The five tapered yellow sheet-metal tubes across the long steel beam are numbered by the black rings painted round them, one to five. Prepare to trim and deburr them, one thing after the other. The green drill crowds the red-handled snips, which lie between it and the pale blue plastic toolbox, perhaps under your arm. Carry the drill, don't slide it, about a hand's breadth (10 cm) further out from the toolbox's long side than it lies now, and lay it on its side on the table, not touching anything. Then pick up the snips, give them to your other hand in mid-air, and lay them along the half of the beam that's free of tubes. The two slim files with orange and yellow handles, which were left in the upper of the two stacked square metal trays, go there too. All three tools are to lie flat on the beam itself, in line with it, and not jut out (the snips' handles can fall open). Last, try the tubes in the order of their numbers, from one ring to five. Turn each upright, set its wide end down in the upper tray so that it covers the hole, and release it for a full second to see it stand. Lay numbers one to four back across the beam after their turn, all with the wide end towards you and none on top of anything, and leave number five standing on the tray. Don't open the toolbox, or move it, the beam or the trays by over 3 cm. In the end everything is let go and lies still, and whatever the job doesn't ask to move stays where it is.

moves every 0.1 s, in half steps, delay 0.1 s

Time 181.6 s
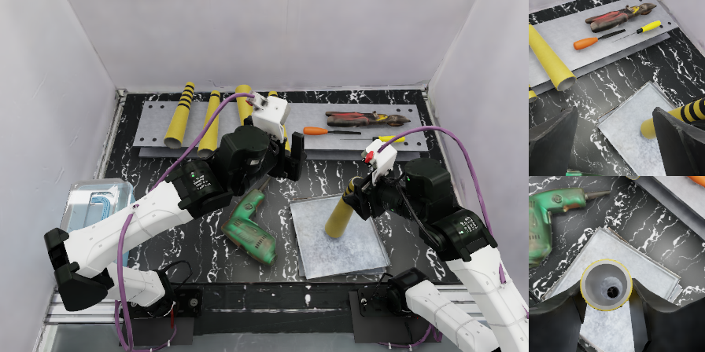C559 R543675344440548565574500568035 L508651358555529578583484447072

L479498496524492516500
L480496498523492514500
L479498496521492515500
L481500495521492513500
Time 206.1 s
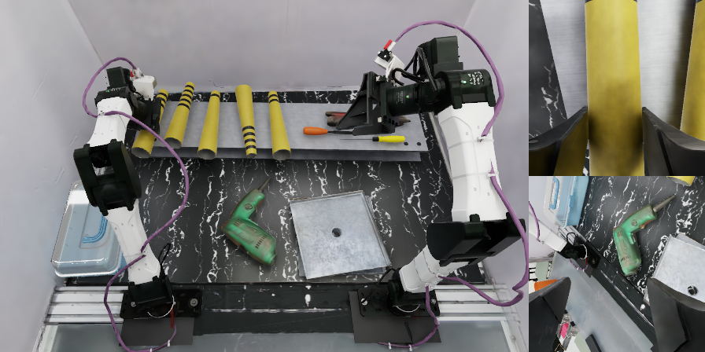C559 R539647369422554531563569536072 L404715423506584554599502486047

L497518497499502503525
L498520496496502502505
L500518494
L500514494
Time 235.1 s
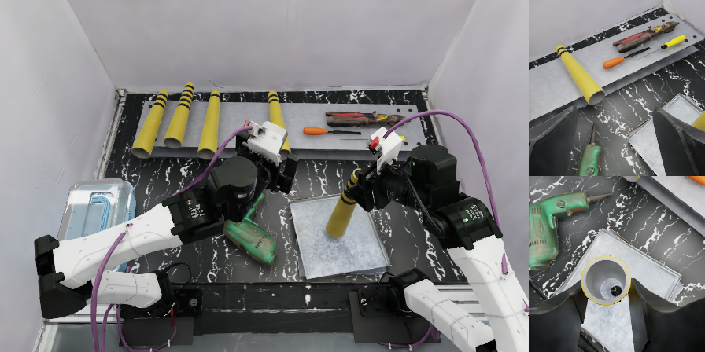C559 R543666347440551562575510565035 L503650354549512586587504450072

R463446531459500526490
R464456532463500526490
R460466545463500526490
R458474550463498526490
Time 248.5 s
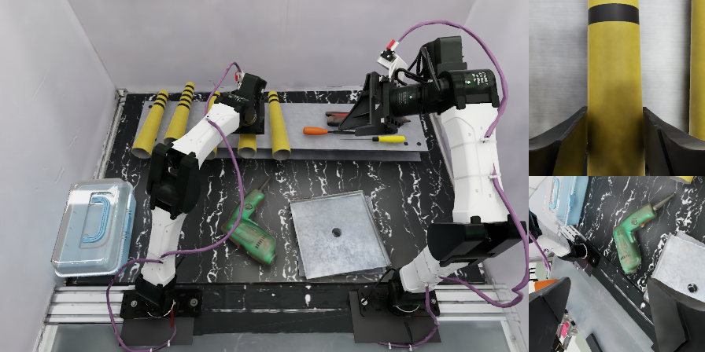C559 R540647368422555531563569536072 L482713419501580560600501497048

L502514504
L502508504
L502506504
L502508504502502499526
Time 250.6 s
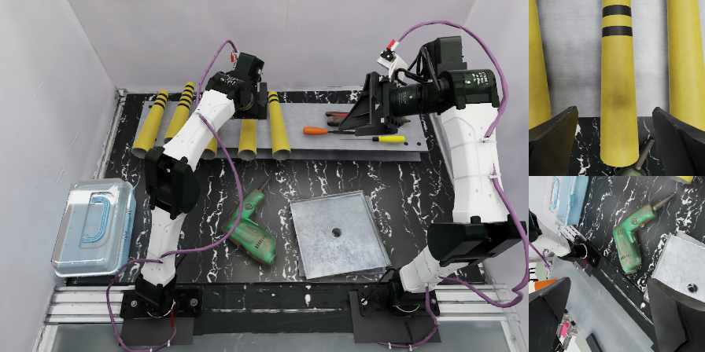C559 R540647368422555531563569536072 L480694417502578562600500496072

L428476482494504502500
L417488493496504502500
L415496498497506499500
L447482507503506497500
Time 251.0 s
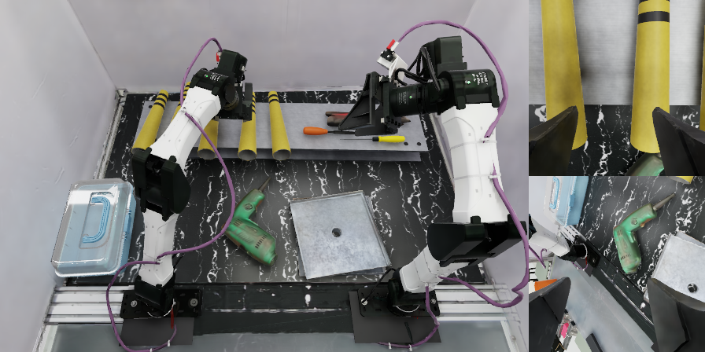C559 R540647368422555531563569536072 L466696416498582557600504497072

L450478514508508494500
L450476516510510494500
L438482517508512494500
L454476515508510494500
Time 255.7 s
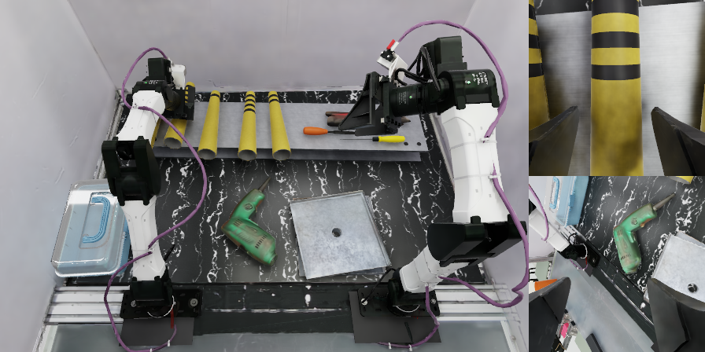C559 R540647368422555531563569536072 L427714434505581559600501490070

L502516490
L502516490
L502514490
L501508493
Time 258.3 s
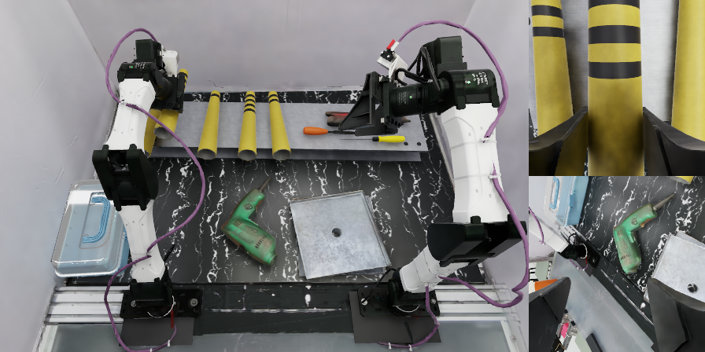C559 R540647368422555531563569536072 L427694426504582557600502490046

L601426482524516505490
L605430487530516505490
L600430496534514503490
L566434503533508501490
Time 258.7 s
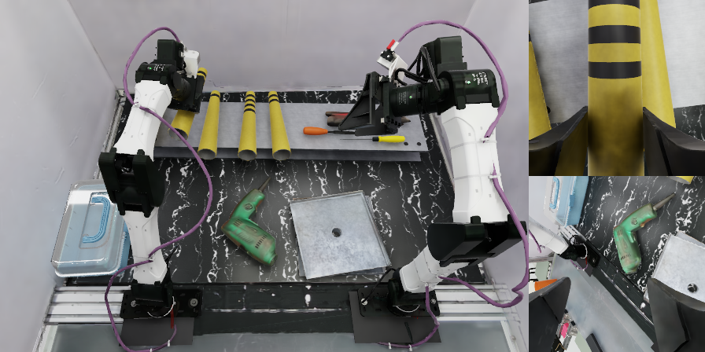C559 R540647368422555531563569536072 L442691422507580559598505481046

L565430506535506501490
L570432501537508500490
L582430494539508499490
L574430495536508498490
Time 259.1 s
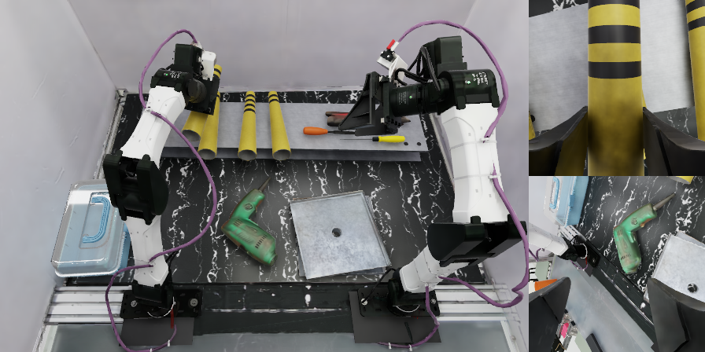C559 R540647368422555531563569536072 L452690421508576565597509477046

L575424493537510495490
L572422492538508493490
L577426483538508493490
L566428488534506493490
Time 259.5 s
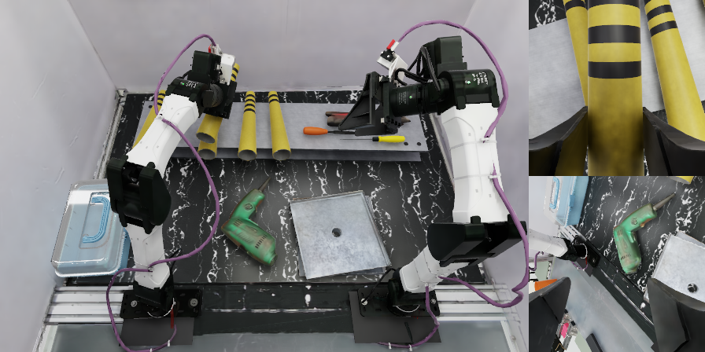C559 R540647368422555531563569536072 L463687418512570570595511472046

L573426483536508492490
L570424480537508489490
L574428469538508488490
L564426476535506490490
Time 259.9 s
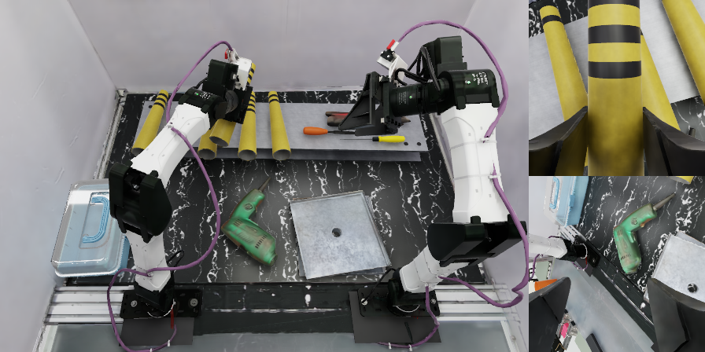C559 R540647368422555531563569536072 L474686414517564575594513468046

L567422472538508487490
L566420471537506485490
L569426458538506482490
L558426467534506484490
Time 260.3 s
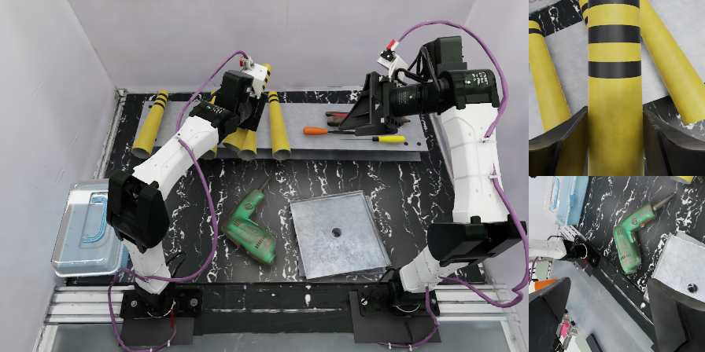C559 R540647368422555531563569536072 L484683409522558579592514464046

L559424465535506481490
L556424462535506479490
L560426451537506478490
L553428456531506481490
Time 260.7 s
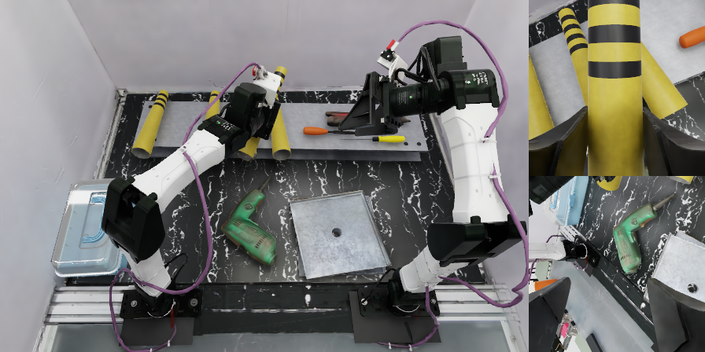C559 R540647368422555531563569536072 L493682402528550582591514460046

R494502507 L554424452532508478490
R486504514 L547424450532506474490
R482506520 L548428439532506474490
R486506523 L544430449529506475490
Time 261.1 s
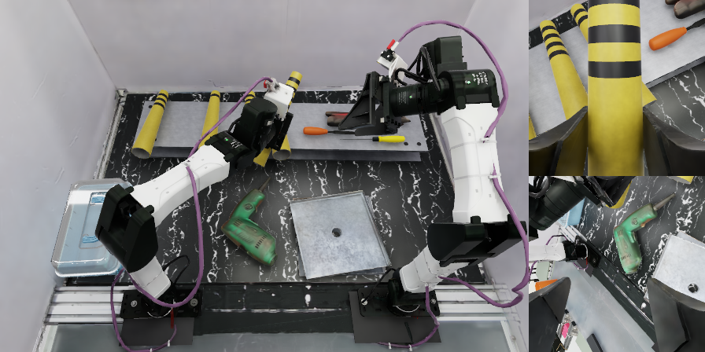C559 R540647368422554531563570535072 L502680392535542584589514456046

R477512533 L543426448530506473490
R474512541 L532430452527504471490
R471512545 L526438448525502472490
R473510544 L529434449523504473490
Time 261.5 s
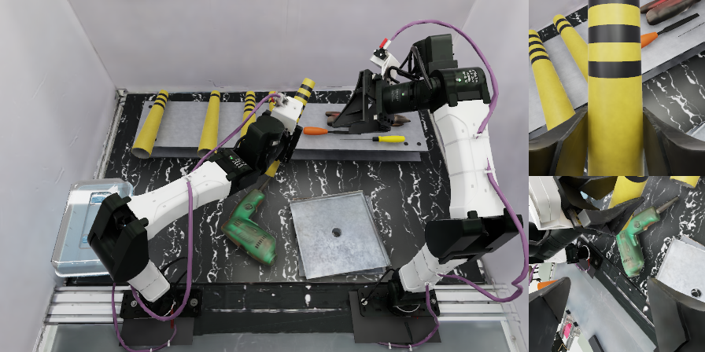C559 R537648371421554530562570535072 L507678385541535584587512453046

R481508538506502498500 L523434462522502474490
R485504532506502498500 L514438470521502476490
R487502527506502498500 L509442475519500477490
R488502524506502498500 L507446475518500480490
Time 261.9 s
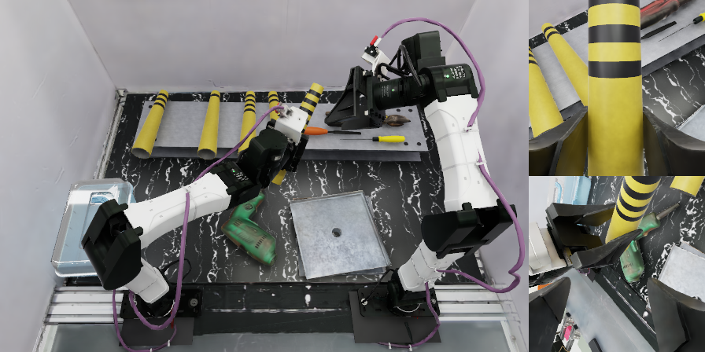C559 R534649374421554529562571535072 L511676379545529585586510451046

R490504524 L509446475516502481490
R489504522 L508446477516502481490
R490504524 L506448478515502479490
R489506522 L505450476515502479490
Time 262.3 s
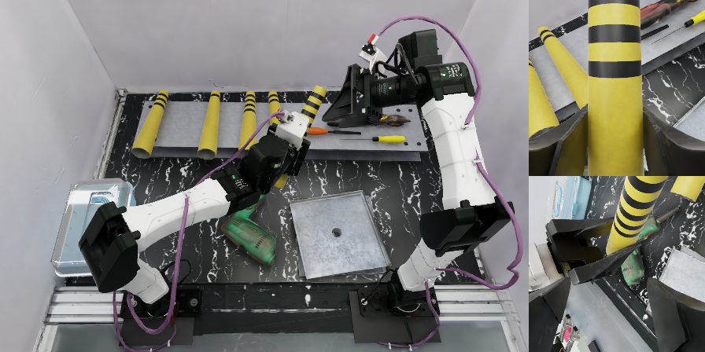C559 R532649376421554530562571535072 L513675376547525585586509450046

R492504518 L505450481514500481490
R494504518 L503450486512500482490
R495504515 L501450491511500485490
R497504514 L499452492511500485490
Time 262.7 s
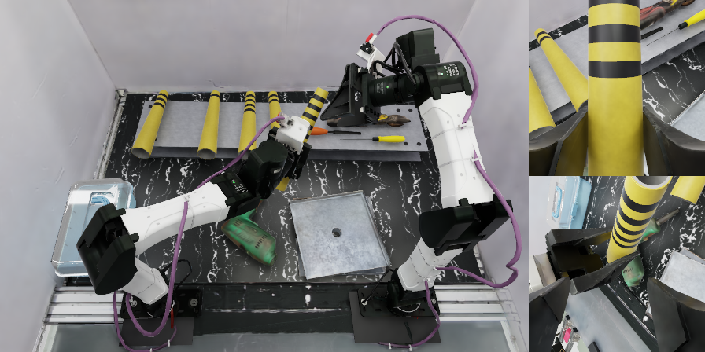C559 R532649377421554530562570535072 L513675375548524584586508449046

R497504514 L499452492511500485490
R497504514 L499452492511500485490
R496502512 L500456494509500485490
R499502507 L500468496507500491490
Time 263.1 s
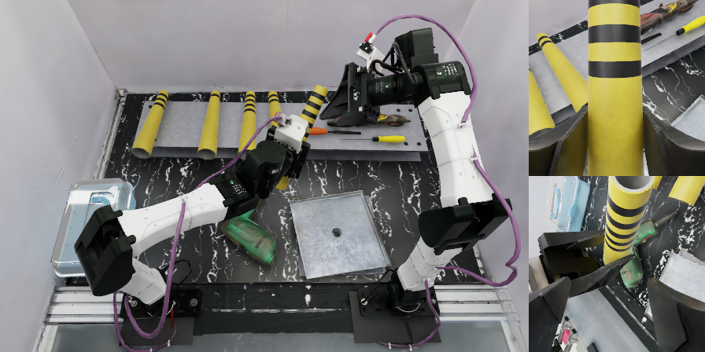C559 R531650378422554531562570536072 L513670374549519585586506449046

L502490499
L503506501
L503514501
L502514499
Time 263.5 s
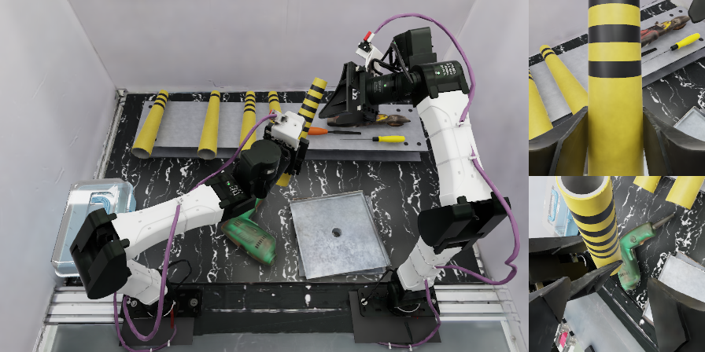C559 R531650379422554531563569536072 L513667374549515586586504450046

L502514499
L503512501
L503510501
L501508502
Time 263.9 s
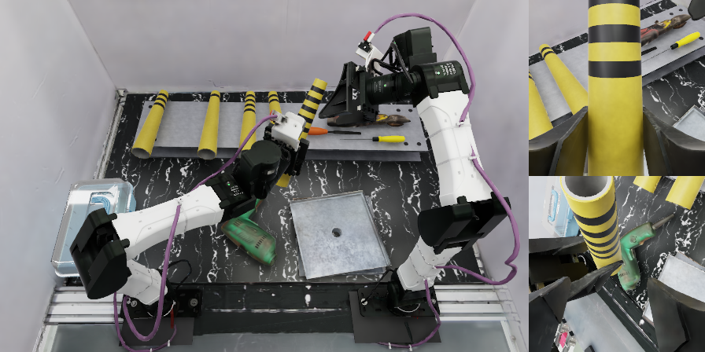C559 R531650379422554531563569536072 L513668373549515586586504450046

L501508502
L501508502
L501508502
L501506502
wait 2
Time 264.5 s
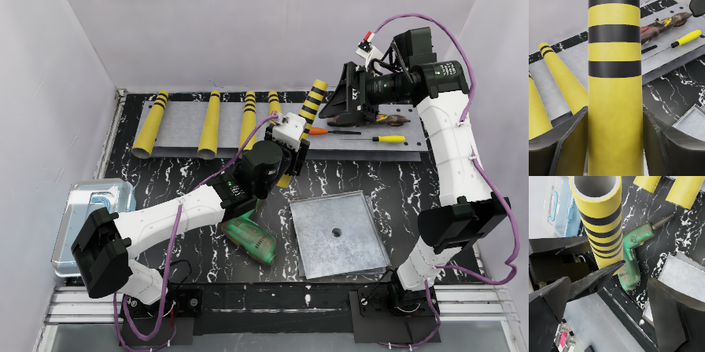C559 R531650379422554531563569536072 L513669374549516586586504450046

hold
hold
hold
hold
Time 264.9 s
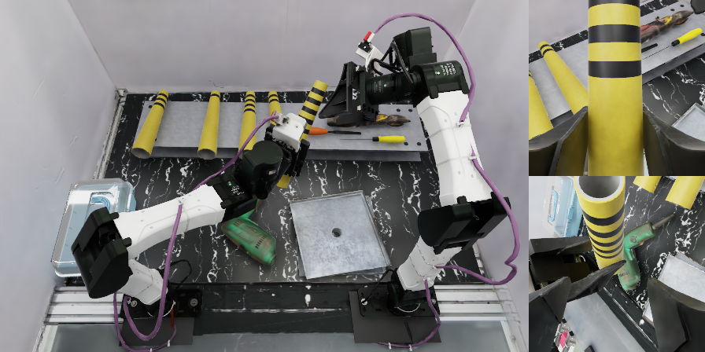C559 R531650379422554531563569536072 L513669374549517585586505450046

hold
L500496500
R479508517
R457516537 L500496500
R458516539 L500496500
R452524552 L500496500
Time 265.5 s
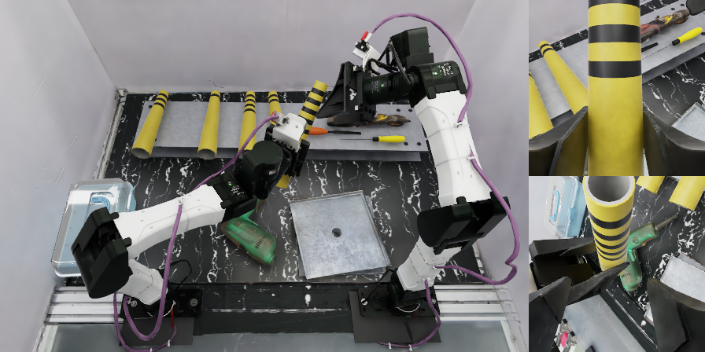C559 R529650379422554530562569537072 L513669374549517585586505450046

R457526563
R461520562502506499500
R464514554504504500500
R478506541504504500500
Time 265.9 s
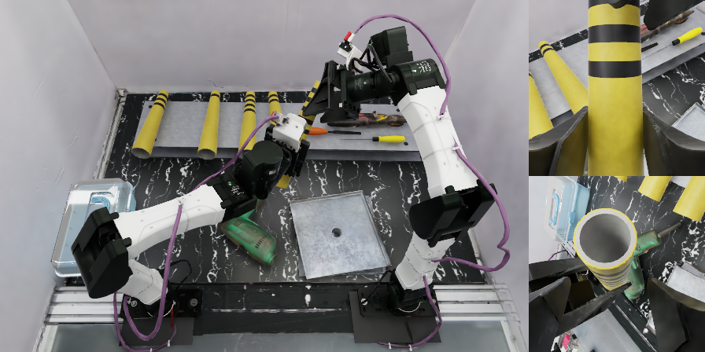C559 R522654384422555529562570535072 L513669374549517585586505450046

R488500533506504500500
R493500529506504500500
R493502525
R492504523
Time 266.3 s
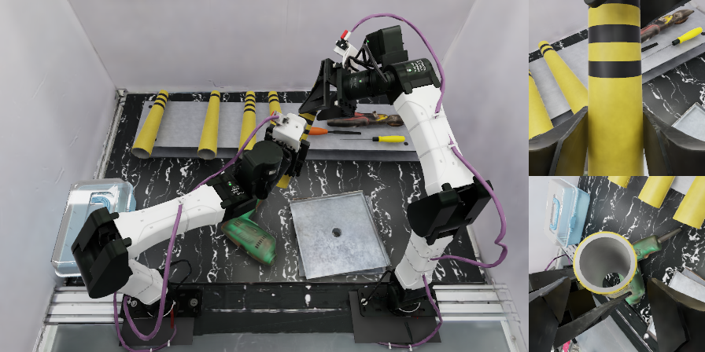C559 R521654385422554530562570535072 L513669374549517585586505450046

R494504522
R495506519
R495506515
R499502507500500500460
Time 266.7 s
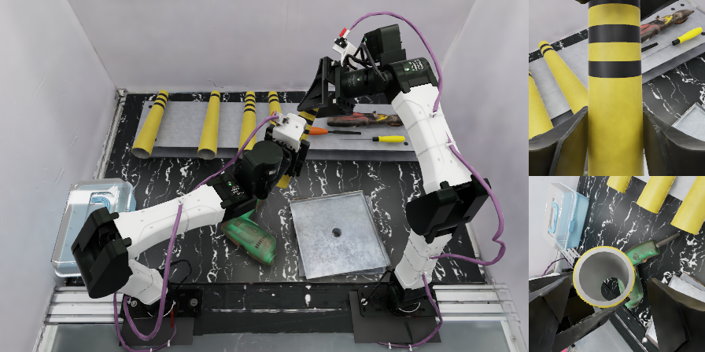C559 R520655388422554532563569535072 L513669374549517585586505450046

R499498503500500500460
R499494498500500500460
R502498499500500500463
R501498497500500500464
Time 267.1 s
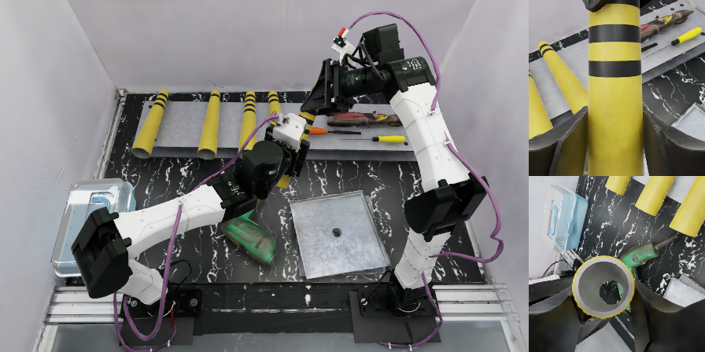C559 R520655389422554532563569535037 L513669374549517585586505449046

R501498497500500500464
hold
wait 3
L500498500502500499528
L500498500502500499528
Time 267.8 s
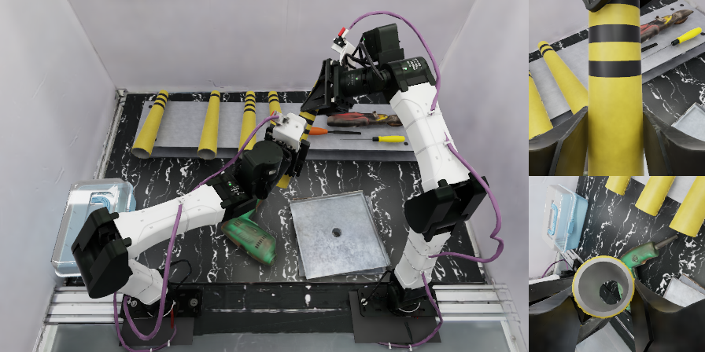C559 R520655389422554532563569535037 L513669374549517585586505449046

L500498500502500499526
hold
hold
hold
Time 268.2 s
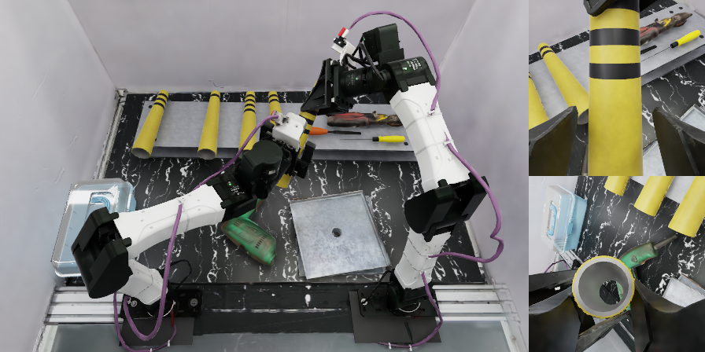C559 R520655389423554532563569535037 L514669374549516585586504449072

L497504499
L493492488
L486478478
L478458462
L471446445
L472448447496498506500
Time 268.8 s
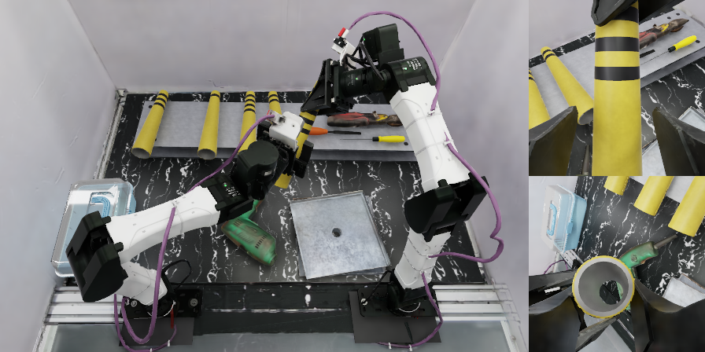C559 R520655389423555532563569535037 L512664371550513586586503449072

R506500489506496498490 L469450446494498507500
R511502480511494495490 L465458447493496509500
R514504477513494495490 L470480454491496510500
R527508454524490490490 L472488459489496511500
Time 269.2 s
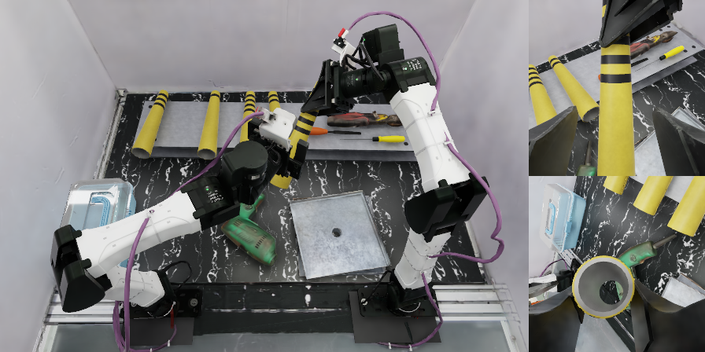C559 R521656388423555531563568536037 L508651363551510585586502449072

R538508439538488487490 L475494467491496510500
R548512428550484484490 L485506478491496510500
R552508427560482482490 L489514485491498510500
R554508437565482480490 L494520492493498509500
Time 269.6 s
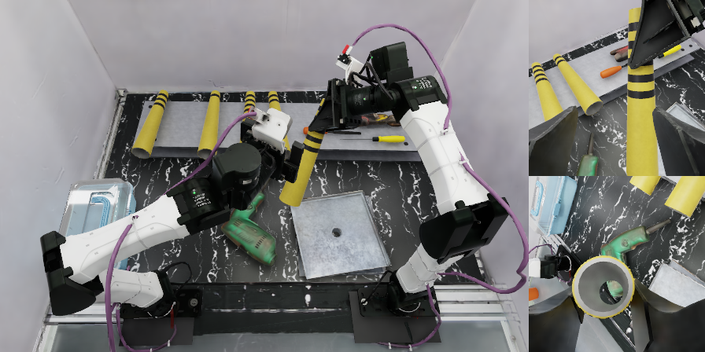C559 R525658376423556532564561547037 L505646358550511586586503449072

R556518447564484478490 L496520495493498509500
R543520474548490480490 L498518496494498507500
R542528476544492480490 L498518496494500507500
R543532474545494479490 L501514497495500504500
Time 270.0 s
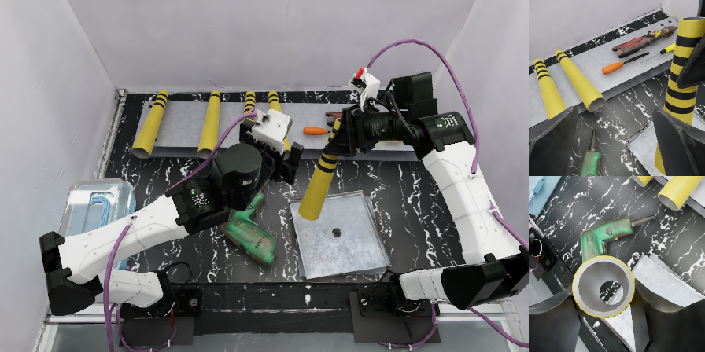C559 R531658364424552539562542566037 L505647358549513586586504450072

R541540474537496480490 L501510497
R542540465539500479490 L504506498
R540538466542504481490 L504502498
R541556463537506480490 L503502501
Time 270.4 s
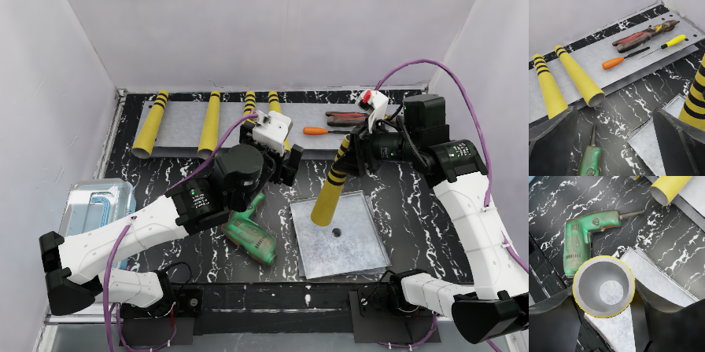C559 R537662356426550545563527573037 L504649357549516586586504450072

R535560468531510481490
R525552481528514484490
R517550493522514486490
R516548502517516489490
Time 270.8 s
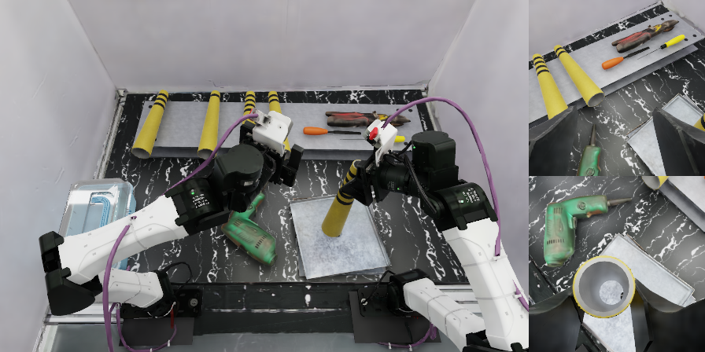C559 R541669346431549553566513574037 L504649357549516586586504449072

R515538511513516490490
R513528516510516494490
R509524516508514494490
R509522516509514496490
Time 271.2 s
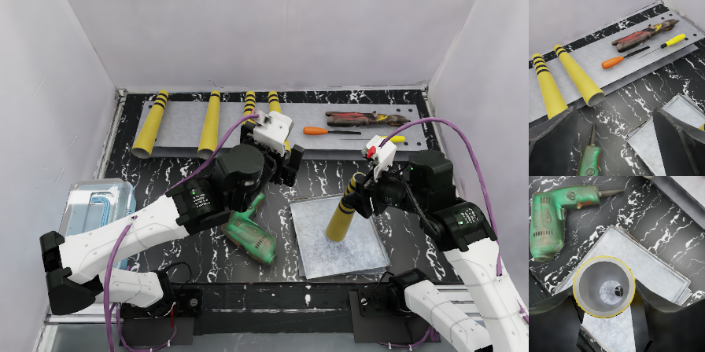C559 R543674343435549558569506572037 L505649357549516586586504449072

R507524512507514497490
R507524512507514497490
R507522512507514497490
R507518517506512498490
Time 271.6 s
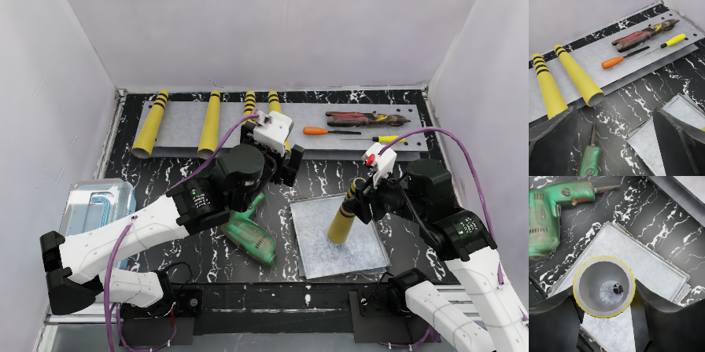C559 R543677341437549560571504571037 L505649357549516586586504449072

R506514519506512498490
R505510522504510498490
R503510523504508498490
R502510521504508498490
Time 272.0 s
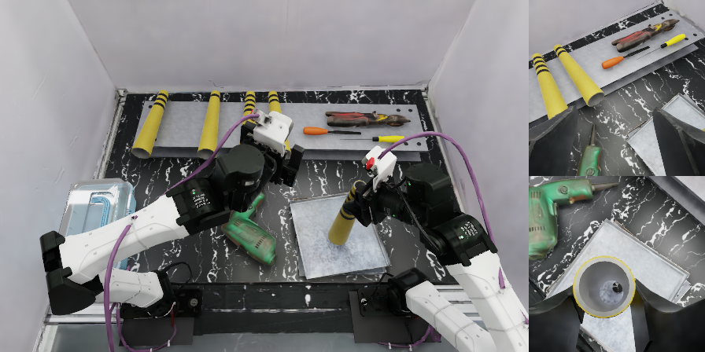C559 R544678341438549562572503570037 L505649357549516586586504449072

R502510521504508498490
R501506519504506500490
R502502514
R499496509
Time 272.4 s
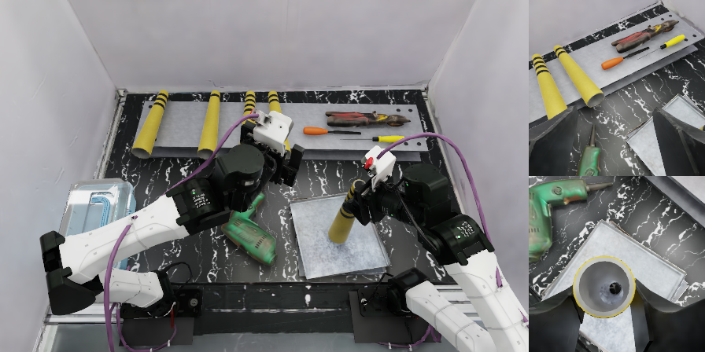C559 R544679342440548563573502568037 L505649357549515586586504449072

R500496504
hold
hold
hold
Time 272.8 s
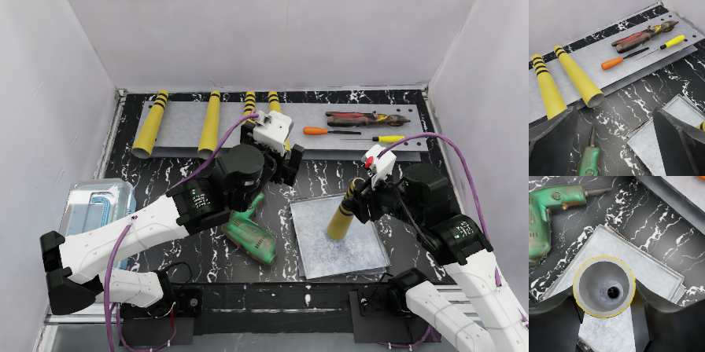C559 R544678343440547565573501568037 L505649357549515586586504449072

hold
R502510499
R504516500
R505522502
R505522502
R501516502
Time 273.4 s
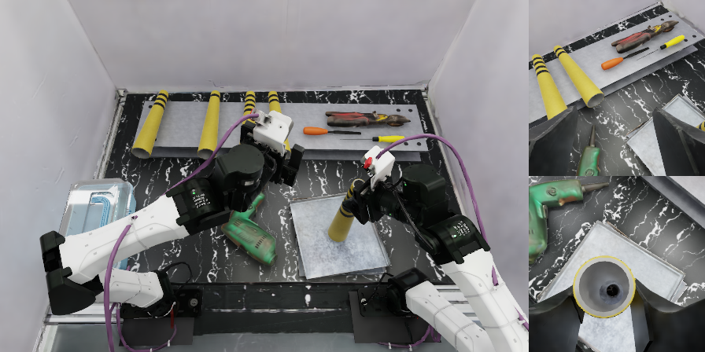C559 R545681344441549564574502567037 L505649357549515586586504449072

R498512501
R497508499
R497506499
R498506496
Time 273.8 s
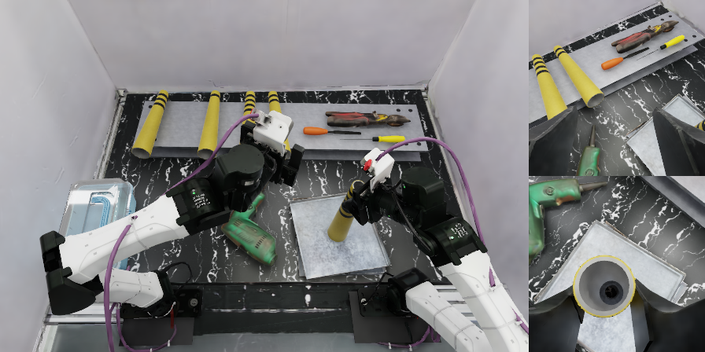C559 R545683344441547565575501567037 L505649357549515586586504449072

R498506496
R498506496
R498506496
R498506496
R500506496499498498514
R500506496
